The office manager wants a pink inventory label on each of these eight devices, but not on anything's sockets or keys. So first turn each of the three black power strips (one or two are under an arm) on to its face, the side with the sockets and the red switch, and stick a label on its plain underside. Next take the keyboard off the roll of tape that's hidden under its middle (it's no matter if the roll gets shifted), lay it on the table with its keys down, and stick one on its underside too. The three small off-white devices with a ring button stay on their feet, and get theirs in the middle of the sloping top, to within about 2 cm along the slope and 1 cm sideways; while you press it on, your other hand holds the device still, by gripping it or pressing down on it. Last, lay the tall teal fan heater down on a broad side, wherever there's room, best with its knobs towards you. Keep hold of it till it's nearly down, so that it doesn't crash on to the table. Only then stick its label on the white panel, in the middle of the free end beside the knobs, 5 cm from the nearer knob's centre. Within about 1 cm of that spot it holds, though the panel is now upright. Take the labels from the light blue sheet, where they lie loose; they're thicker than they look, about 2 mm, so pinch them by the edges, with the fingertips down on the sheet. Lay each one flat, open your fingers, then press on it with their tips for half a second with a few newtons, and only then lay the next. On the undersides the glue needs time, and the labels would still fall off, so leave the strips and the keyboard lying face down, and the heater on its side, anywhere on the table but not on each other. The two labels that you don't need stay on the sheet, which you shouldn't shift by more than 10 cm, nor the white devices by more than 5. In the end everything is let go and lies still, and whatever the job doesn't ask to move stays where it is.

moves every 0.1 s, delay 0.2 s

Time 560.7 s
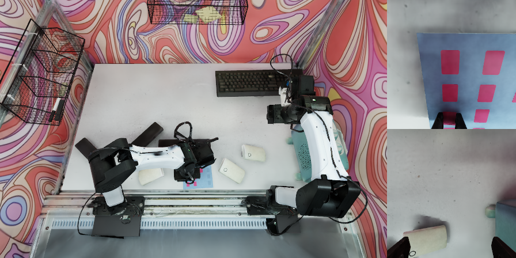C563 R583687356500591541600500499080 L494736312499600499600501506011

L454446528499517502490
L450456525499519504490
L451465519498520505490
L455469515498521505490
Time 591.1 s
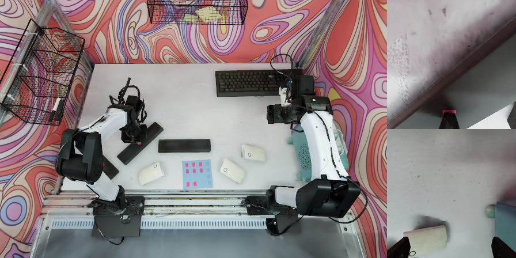C563 R583687356500591541600500499080 L440730352500600501600500507000

L499516496
L499516496
L499516496
L499515496
L499515496
L499515496
L499515496
L499515496
L499514496
L499514496
L499514496
L499514496
L499514496
L500500500500500500500
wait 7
L501492501
L501483500
L513472495
L524466487
L534472479498500500524
L537482474496499501524
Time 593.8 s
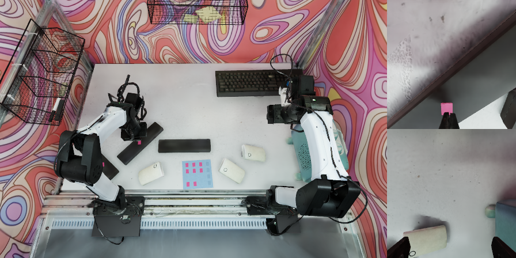C563 R583687356500591541600500499080 L442725353501600503600499506000

L533491473495497501516
L533496474495496501500
L534497476497495501500
L537498478498495501500
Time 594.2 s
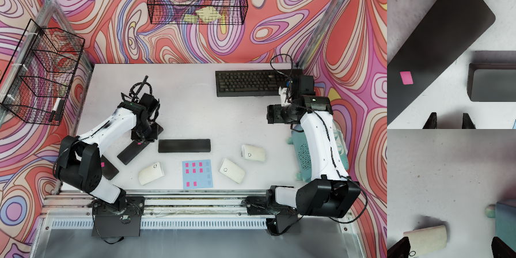C563 R583687356500591541600500499080 L455719347501600503600499502023

L525499484498495501500
L524504485498494501500
L526509484497495502500
L533513481497496502500
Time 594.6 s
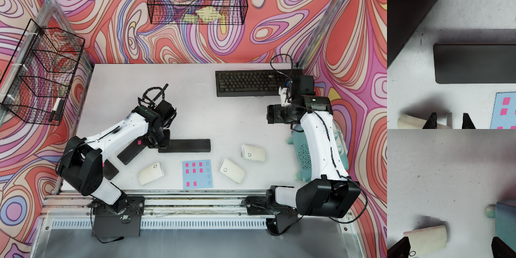C563 R583687356500591541600500499080 L467718340502600502600498501023

L527511486498497502500
L526513488498495501500
L529515488499495501500
L535519486499496501500
